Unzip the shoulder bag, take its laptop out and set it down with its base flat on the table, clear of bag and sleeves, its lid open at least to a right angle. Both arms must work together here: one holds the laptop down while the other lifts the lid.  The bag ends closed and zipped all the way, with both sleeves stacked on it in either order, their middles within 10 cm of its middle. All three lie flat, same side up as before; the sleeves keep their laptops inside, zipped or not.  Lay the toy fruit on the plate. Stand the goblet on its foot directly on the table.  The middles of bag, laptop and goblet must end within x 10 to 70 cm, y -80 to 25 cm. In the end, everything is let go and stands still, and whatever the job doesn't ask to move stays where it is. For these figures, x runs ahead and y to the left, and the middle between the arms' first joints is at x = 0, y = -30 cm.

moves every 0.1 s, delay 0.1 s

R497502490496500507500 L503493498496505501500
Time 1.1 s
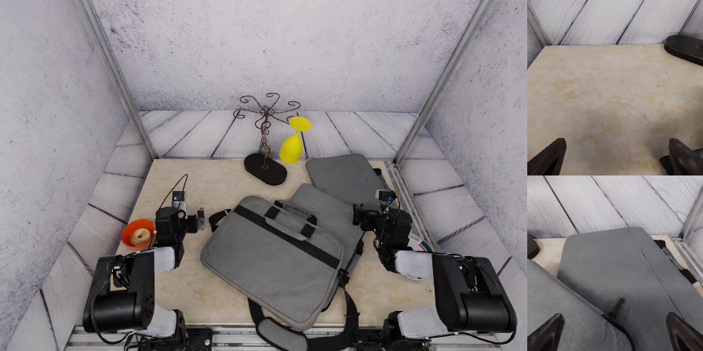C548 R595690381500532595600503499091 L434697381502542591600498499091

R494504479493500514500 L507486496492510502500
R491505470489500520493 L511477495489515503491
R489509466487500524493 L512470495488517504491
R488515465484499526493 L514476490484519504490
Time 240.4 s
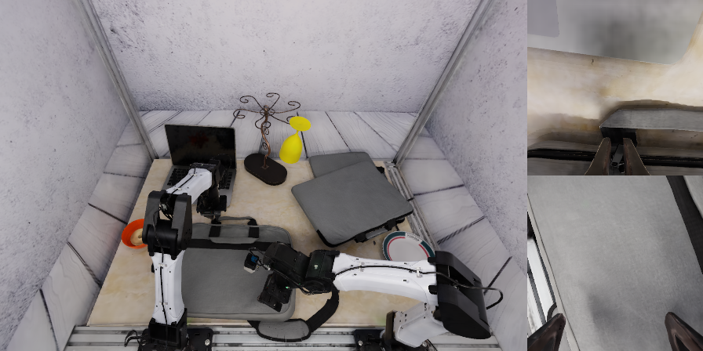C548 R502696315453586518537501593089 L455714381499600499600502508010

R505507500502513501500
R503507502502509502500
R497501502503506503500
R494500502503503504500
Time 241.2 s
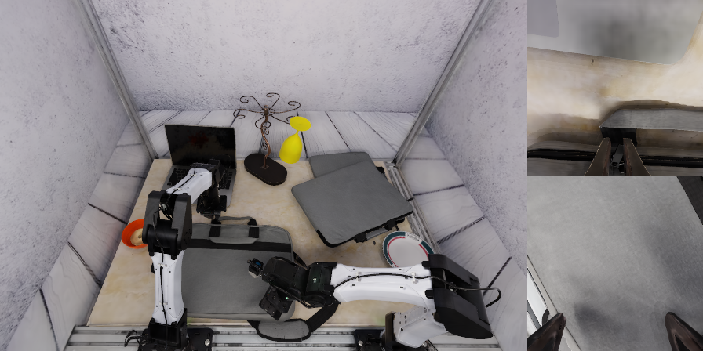C548 R505703314458587525549499587089 L455714381499600499600502508010

R494505502502501503500
R493502502503501503500
R494499502503500503500
R494497502503500503500
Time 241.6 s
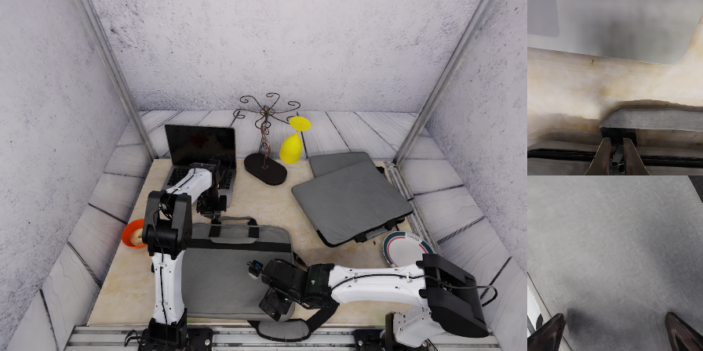C548 R505705314458587525550499587089 L455714381499600499600502508010

R495496501502500503500
R495496501502500503500
R495497501502500503500
R496497501502500502500
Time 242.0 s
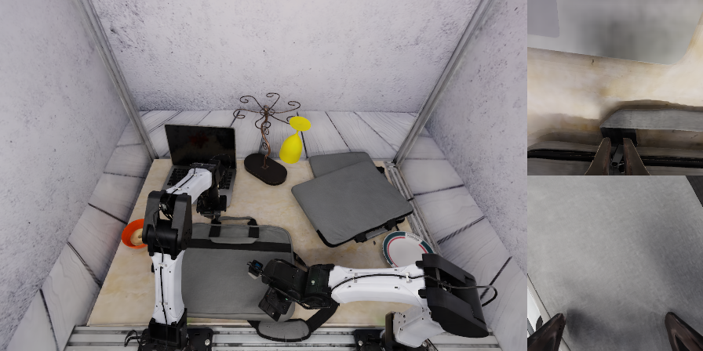C548 R505705314457587525550499587089 L455714381499600499600502508010

R497497500
R498497500
R499498500
hold
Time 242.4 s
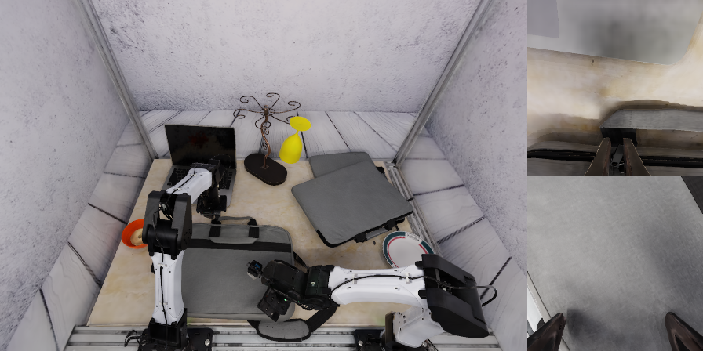C548 R504704314456586526550498587089 L455714381499600499600501508010

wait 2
R496502495500499501500
R493506491500497501500
R495511490500497500500
R500517493
R504520496
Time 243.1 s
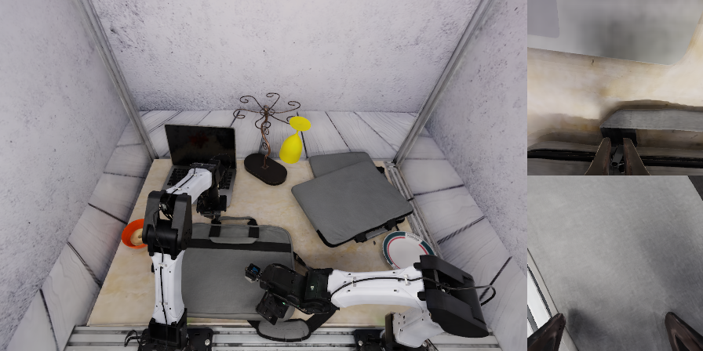C548 R502706311454585526547499588089 L455714381499600499600501508010

R506519498
R505516498
R508516498499499497500
R510516498499499495500 L508499499500507500491
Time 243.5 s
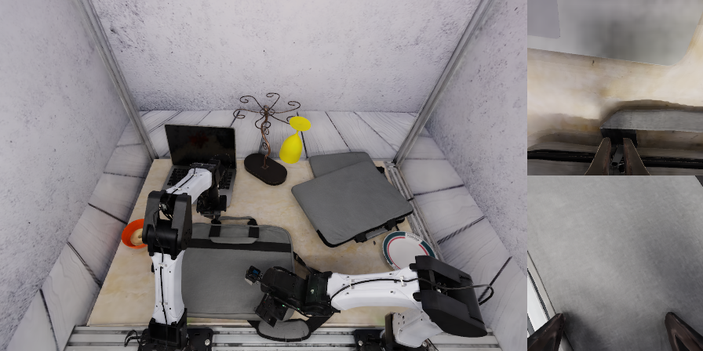C548 R501707311451583527548500588089 L455714381498600499600502508010

R511516497498499494500 L517499498500514500491
R512516497498499493500 L530498497500513500491
R512516497498499493500 L541498497500510500491
R511515497498499493500 L551498495500506499491
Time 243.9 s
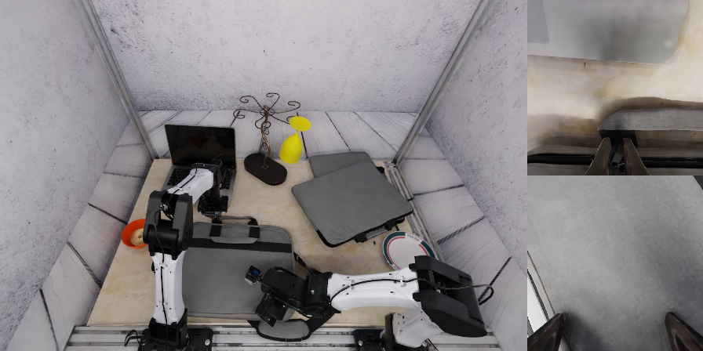C548 R501707311450582527548500588089 L459714381498600500600502500010

R511515497498499494500 L555498494499504499491
R511515497498499494500 L555498491497501499491
R511515497498500494500 L554499489496499499491
R511514497498500493500 L553499486495499499491
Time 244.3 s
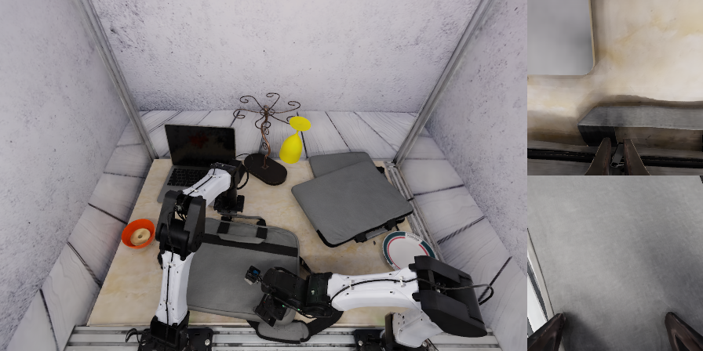C548 R500707312449582527547500588089 L472714383498600504600503495010

R512514497498500493500 L552499483495498499491
R512514497498500493500 L552498482494498499491
R512514497498500493500 L552499481494498499491
R512514497498500493500 L538499481493499499491
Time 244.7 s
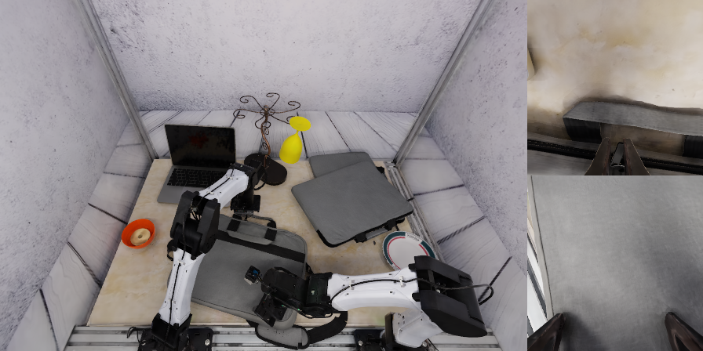C548 R500706312449581527547500588089 L487714384498600505600502496010

R512514497498500493500 L536499481493499499491
R512514497498500493500 L533498481493499499491
R512514497498500493500 L534499481493499499491
R512514497498499493500 L528500480494500499491
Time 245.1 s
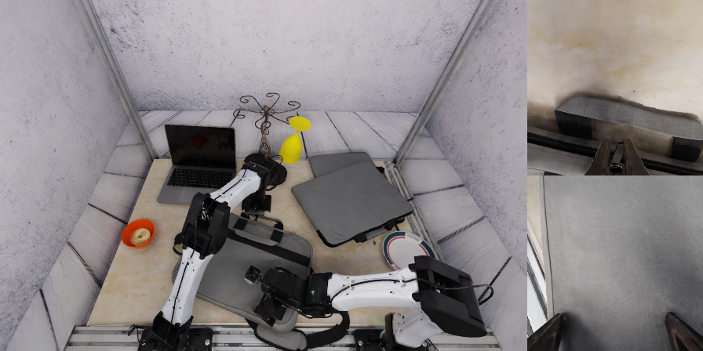C548 R500706312449581528548500588089 L496714383498600505600502497010

R512514497498499493500 L525500481494500499491
R512514497498499493500 L523499482495500498491
R512514497498499493500 L524499483495500498491
R512514497498500493500 L524500483496501498491
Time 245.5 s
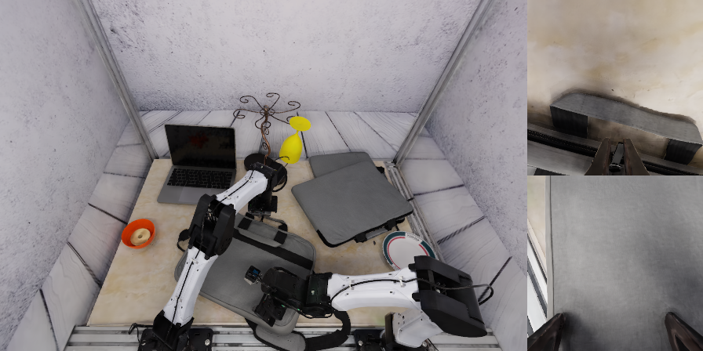C548 R500706312449581527547500588089 L501714383498600505600502497010

R512514497498500493500 L523499483496501498491
R512514497498500493500 L522499484496501498491
R513514497498500493500 L522499485496501498491
R513514497498500493500 L523499485496501498491
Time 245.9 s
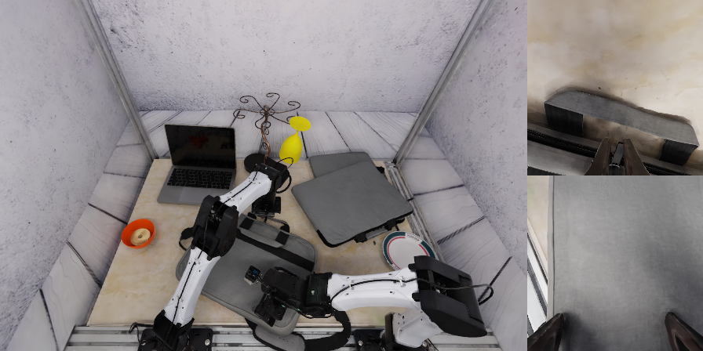C548 R500706312449581527547500588089 L504714382498600505600502497010

R513514497498500493500 L520499486496501498491
R513515497498500493500 L517499486496501498491
R513514497498500493500 L514498486496501498491
R513514497498500493500 L513498487496501498491
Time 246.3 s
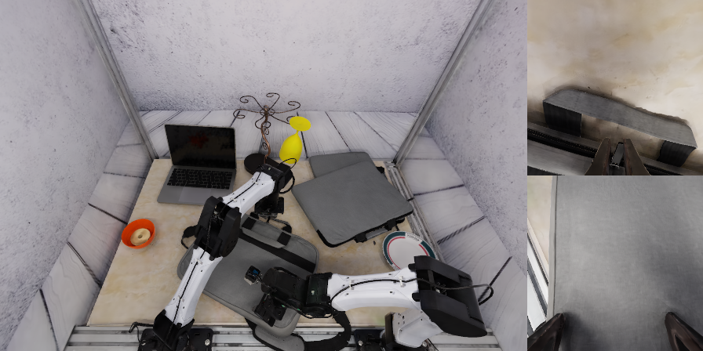C548 R500706312449581527547500588089 L506714382498600505600502497010

R513514497498500492500 L513499487496501498491
R513514497498500492500 L513498487496501498491
R513514497498500493500 L511499487496501498491
R513514497498500492500 L509500489497501498491
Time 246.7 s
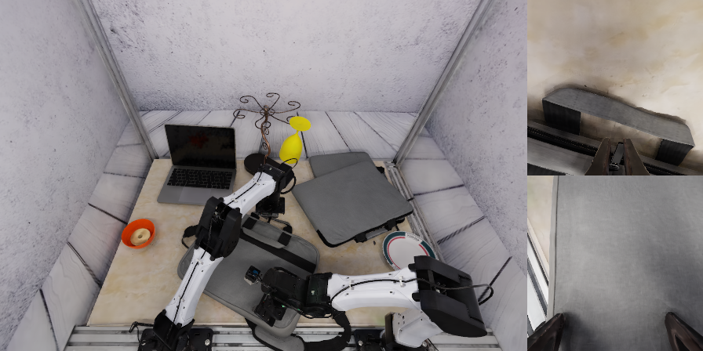C548 R500706311448581527547500588089 L508714381498600505600502497010

R513515497498500492500 L505500491497500498491
R513515497498500492500 L502500493497500498491
R514515498498500492500 L501500494497500498491
R514515498498500492500 L500500494497500498491
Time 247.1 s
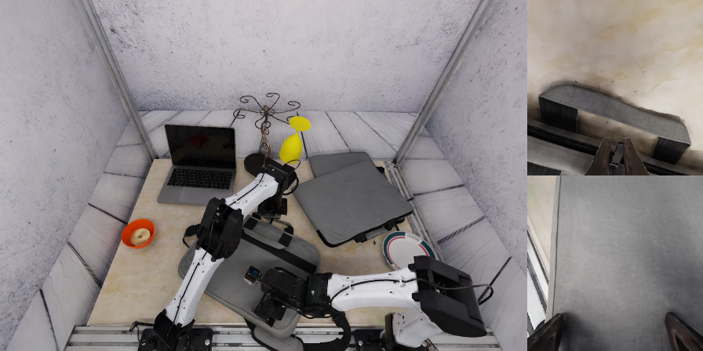C548 R500706311448581527547501588089 L509714380498600505600502496010

R514515498498500492500 L500500494497500498491
R514515497498500492500 L500500495
R514515497498500492500 L500498496
R514515498498500492500 L499497497
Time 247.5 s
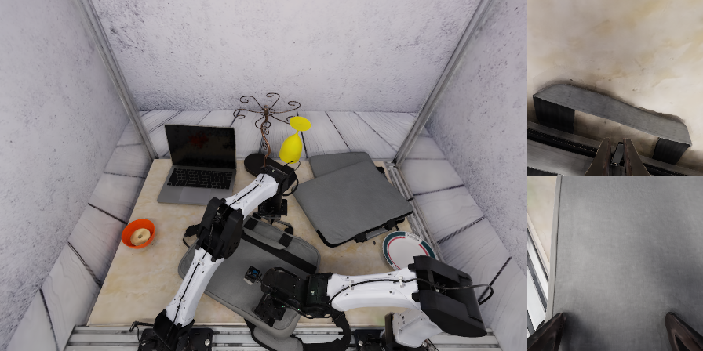C548 R500706311448581527547501588089 L509715379499600503600501496010

R514515498498500492500 L499497498
R514515498498500492500 L498497498
R514515497498500492500 L498496499
R514515497498500492500 L498496499
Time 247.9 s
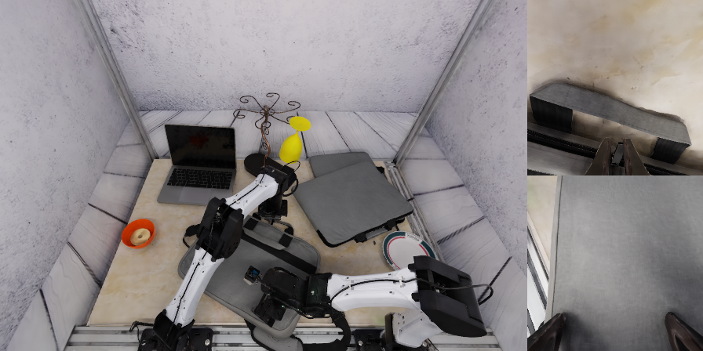C548 R499706311448581527547501588089 L510715378500600502600500496010

R515515497498500492500 L498496500
R515515498498500492500 L498496500
R500500500500500500500 L500500500
L500500500
hold
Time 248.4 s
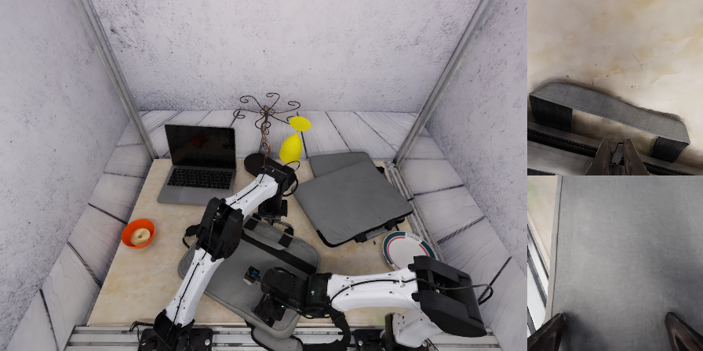C548 R499706311448581527547501588089 L510715378501600501600500496010

R503502501
R503502501 L500500503
R503502501 L499500504
R503502501 L499500504
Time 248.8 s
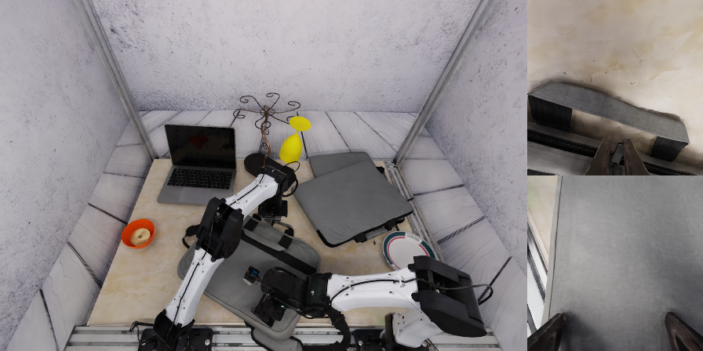C548 R499706311447581526546501589089 L510715377501600500600499496010

R502501501 L499500504
R502490501500500499487 L499500504
R501479500500500499487 L499500504
R503469501500500499477 L499500504
R501459502501500501484 L499500504
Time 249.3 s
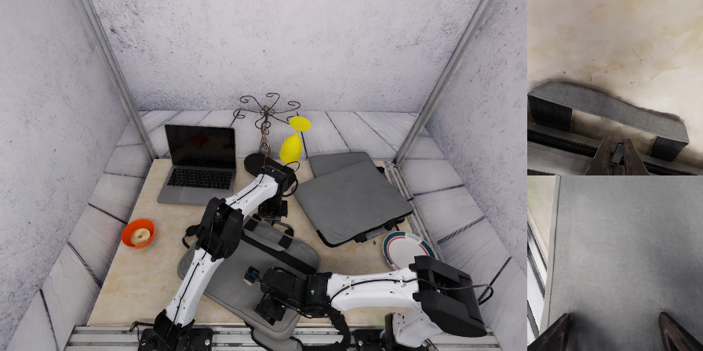C548 R500706310450583525546501589074 L510715377501600500600499496010

R511459507501501501477 L499500504
R517459513502502503486 L499500506
R520462517502502504492 L498500507
R524466517502502503485 L499499507
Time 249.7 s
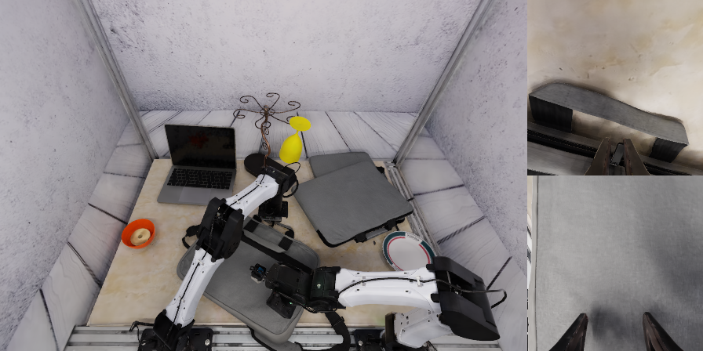C548 R509702311459588525549498587048 L510715376501600499600499496010

R528473515501501502485 L499499507
R531477514500500501492 L499499507
R532480513500500500486 L499499506
R531482513500499500486 L500499506
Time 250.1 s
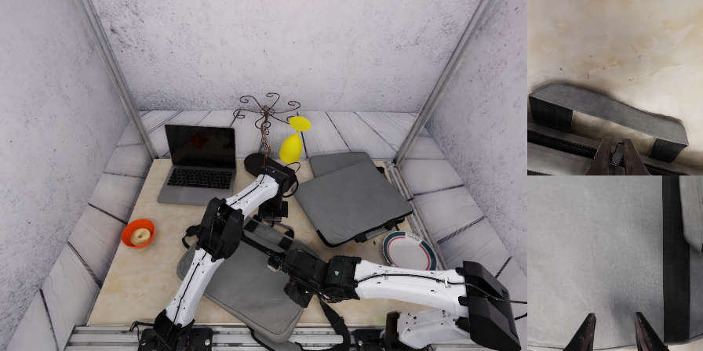C548 R522698317466590526553496585031 L510715376501600499600499496010

R530484512501498501492 L500499506
R530489512501498502492 L500499505
R529493513501497502492 L500499505
R526496513501496503495 L500499505
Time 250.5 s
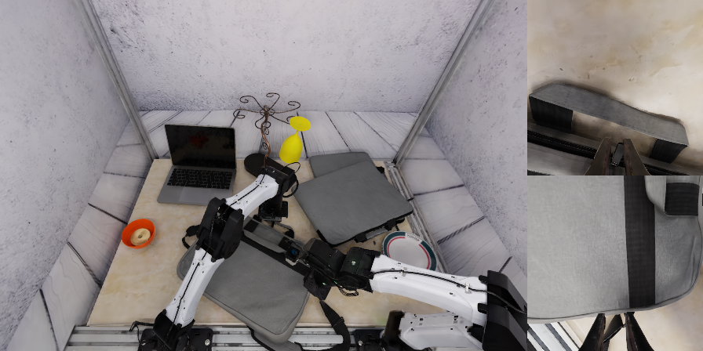C548 R536699320474593524556494583015 L510715376501600499600499496010

R524499514501496504495 L500499504
R523500515502495504495 L500499503
R522499516503495505500 L500500503
R516505516504494505496 L500500503
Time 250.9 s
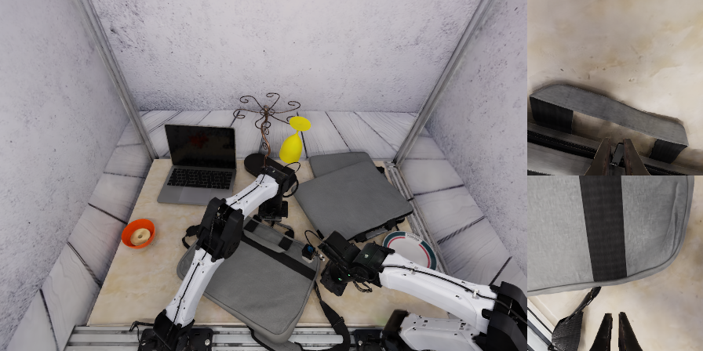C548 R552705324481596520558495581004 L510715377501600499600499496010

R510511516505494506500 L500500503
R496518516506493507500 L500500502
R484521518508494509500 L500500502
R473516523509494510500
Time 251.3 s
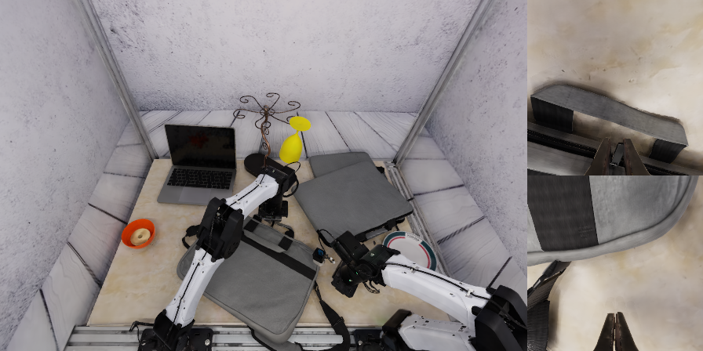C548 R559714323485598515557496582000 L510715377501600500600499496010

R468510527511495511500
R461498532512496512500
R459495532511496512500
R463493531509496511500 L500500501500501500491
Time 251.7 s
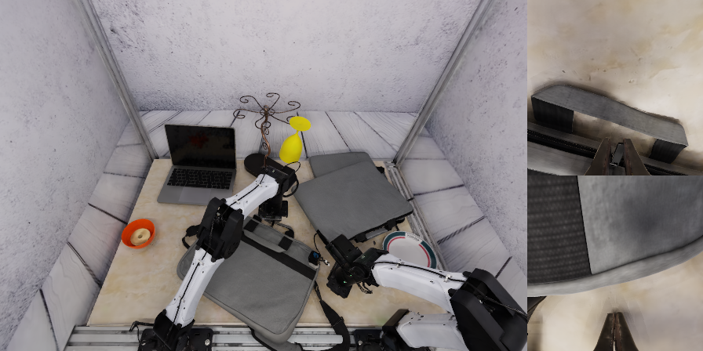C548 R556720326483597516555496584000 L510715377501600500600499496010

R500500500500500500500 L500500500500500500491
R500500500
R503499497
R502500498
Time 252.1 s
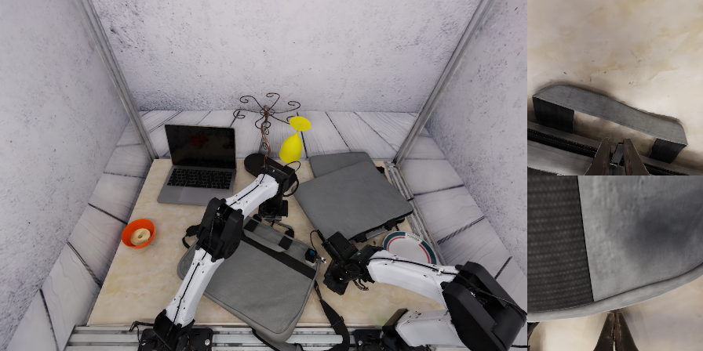C548 R555720327483597516554496584000 L510715377500600501600500496010

R501500497
R501500497
R499495499504498506500
R498490500507497511500
R493489501507497511500
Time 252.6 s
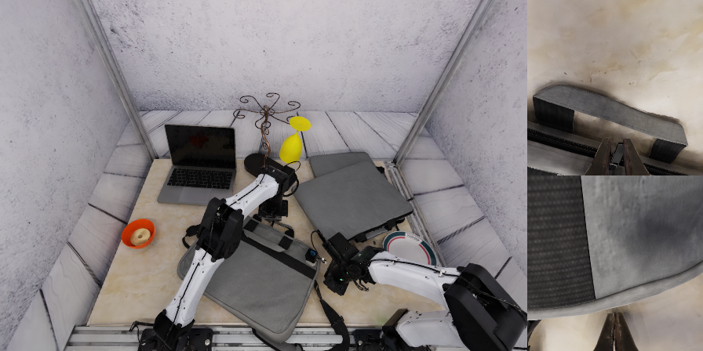C548 R555719327481597518554495584000 L510715378500600501600500496010

R486489505506496509500
R479489509505496508500
R478490510505497508500
R475490510504497508500
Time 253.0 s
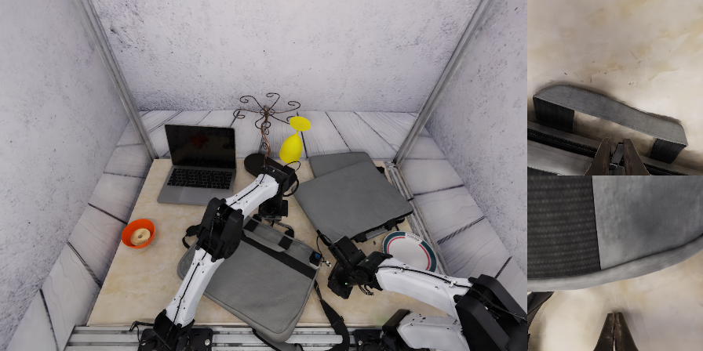C548 R557719325479596519554495584000 L510715378500600501600500496010

R474490511504498508500
R473490511504499508500
R475490511504499508500
R479491510504499508500
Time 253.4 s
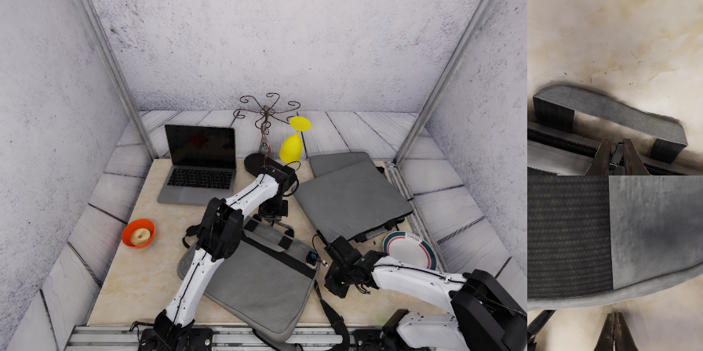C548 R554719326479596519552495585000 L510715378500600501600500496010

R500500500500500500500
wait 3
R499494500
R499488500
R499482500
R498476501
